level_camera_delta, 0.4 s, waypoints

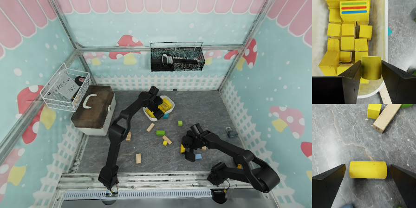R 190 852 308, -48 87 10, 21 1 98, 73. L 6 791 558, 30 93 23, 59 1 -81, 24. Camera 887, 1 78 62, 100 -1 0

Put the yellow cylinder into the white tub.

R500516500501499501475 L502532516500501500499
